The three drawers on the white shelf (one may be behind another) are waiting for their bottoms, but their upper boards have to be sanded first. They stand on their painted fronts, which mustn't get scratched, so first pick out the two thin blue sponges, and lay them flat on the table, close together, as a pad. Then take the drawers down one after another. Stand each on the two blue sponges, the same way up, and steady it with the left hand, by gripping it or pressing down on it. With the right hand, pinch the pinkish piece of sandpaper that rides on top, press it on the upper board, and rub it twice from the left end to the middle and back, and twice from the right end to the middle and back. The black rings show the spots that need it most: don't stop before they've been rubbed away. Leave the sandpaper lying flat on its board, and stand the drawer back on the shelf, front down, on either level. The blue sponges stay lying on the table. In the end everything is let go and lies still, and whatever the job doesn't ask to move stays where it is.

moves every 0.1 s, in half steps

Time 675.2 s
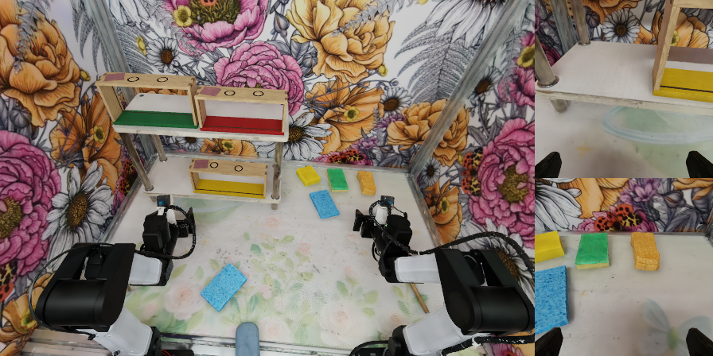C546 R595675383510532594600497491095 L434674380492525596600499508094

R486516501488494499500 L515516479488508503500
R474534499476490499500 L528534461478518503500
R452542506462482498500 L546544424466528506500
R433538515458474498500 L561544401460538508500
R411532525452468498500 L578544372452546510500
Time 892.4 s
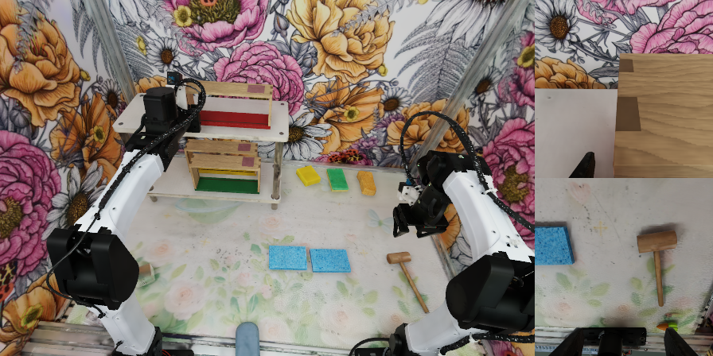C546 R601652345501600499600499500062 L450601417505519598600500495045

L497516490492502502500
L497516488492500502500
L497516488492500502500
L497516490492500502500
L497502490496500500500
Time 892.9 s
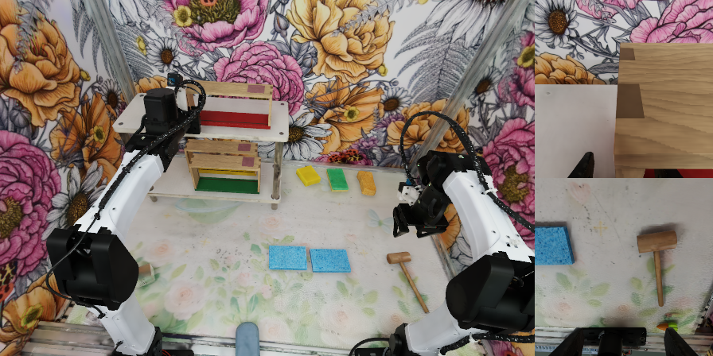C546 R601652345501600499600499500062 L450603417505521598600500495045

L500488492502500500500
L500484494
L502488496
L502490498
L502492498
L500492498
L500492500
L502492500
L502492500
L500494500
L500494500
L500494500
L500494500
L502494500
L500494500
L500494500
L500496500
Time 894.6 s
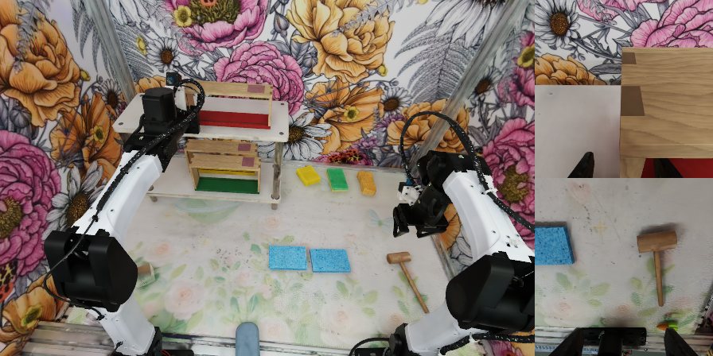C546 R601652345501600499600499500062 L450602416505520598600500495045

L500496500
hold
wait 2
L499498480
L498496460
L496496424
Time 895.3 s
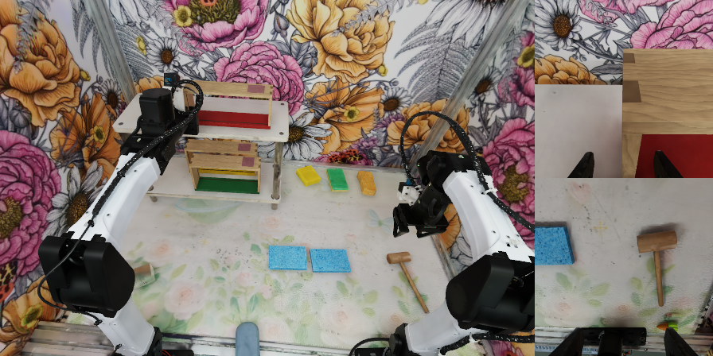C546 R601652345501600499600499500062 L450600412505519598600500495045

L495496402
L497500396
L497504402494500500500
L498516424492500500500
L501532444488500501500
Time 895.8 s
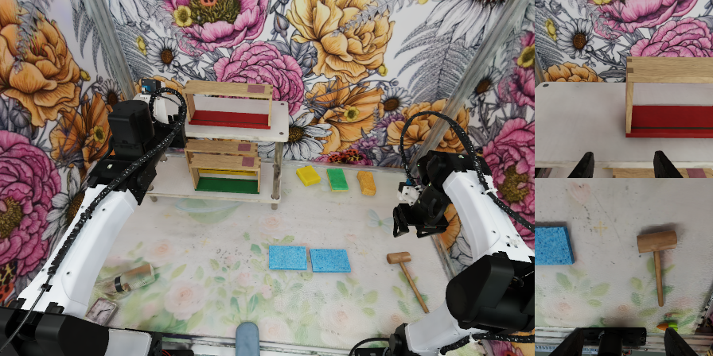C546 R601652345501600499600499500062 L448592392506512599600499494045

L504546470484500501500
L505550488482500501500
L504550500484498501500
L504550506484498501500
L504546506484498501500
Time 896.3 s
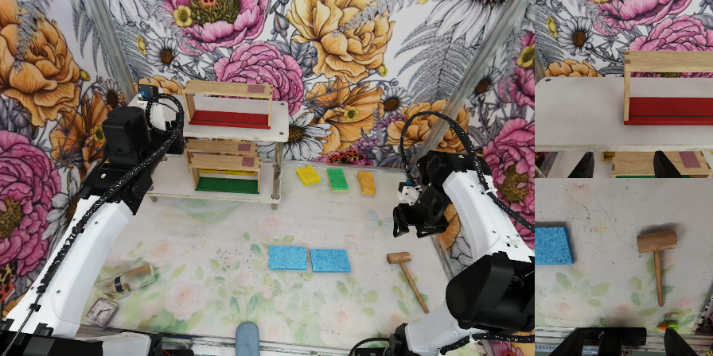C546 R601652345501600499600499500062 L448592387506513599600499494045

L502540508486498501500
L502540508486498501500
L502538508488498501500
L502534508488498501500
L500530508490498501500
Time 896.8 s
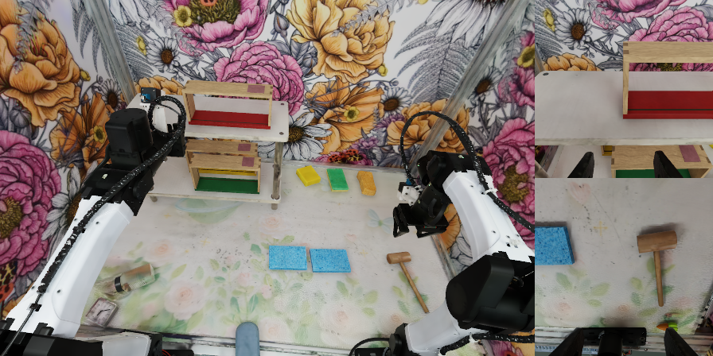C546 R601652345501600499600499500062 L448595386506517598600500494046

L500522508494498500500
L500516508
L500512508
L500504506
hold
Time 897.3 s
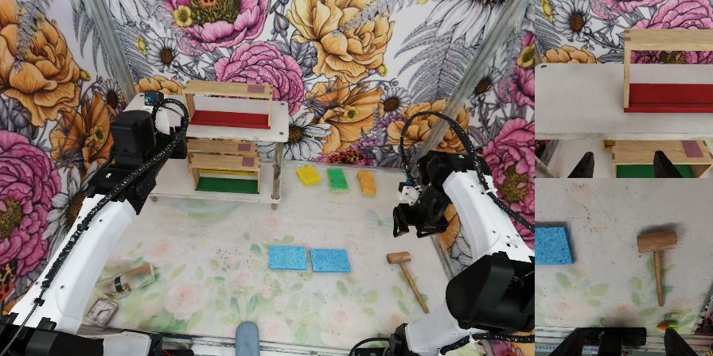C546 R601652345501600499600499500062 L448598387505520598600500495046

L500494500
L500494500
L500494500
L500494500
L500494500
L500494500
L500494500
L500494500
L500494500
L500494500
L500496500
L500496500
L500496500
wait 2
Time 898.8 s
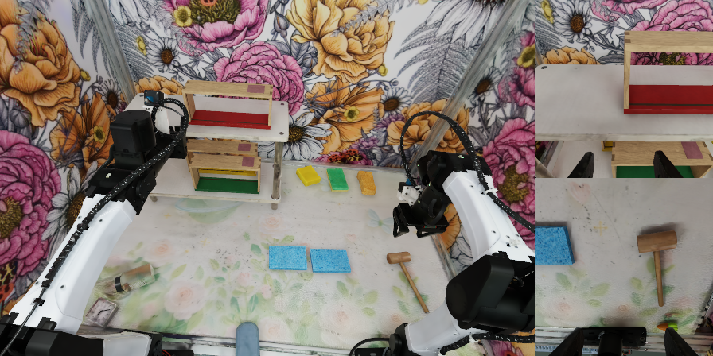C546 R601652345501600499600499500062 L448597387505519598600499495046

hold
hold
hold
hold
hold
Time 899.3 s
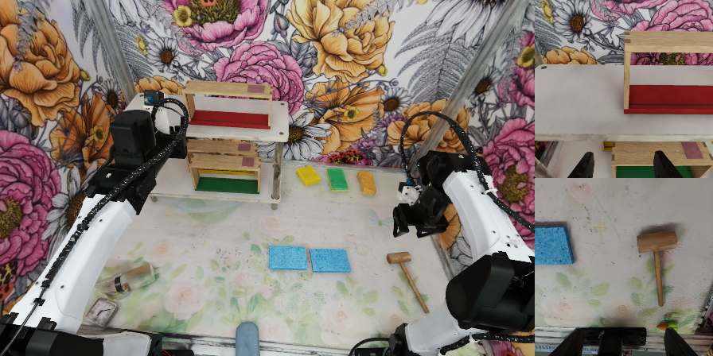C546 R601652345501600499600499500062 L448597387505519598600499495046

hold
hold
hold
hold
hold
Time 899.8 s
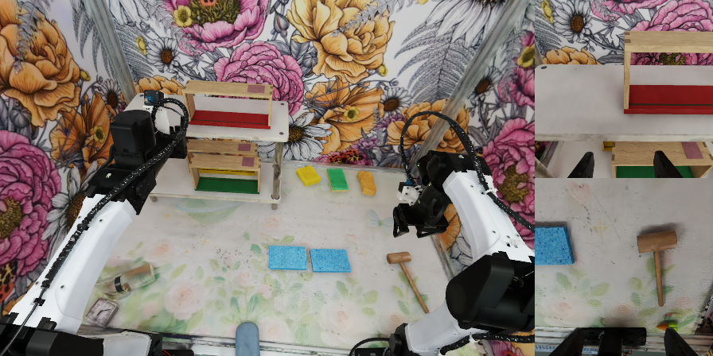C546 R601652345501600499600499500062 L448597387505519598600499495046

done
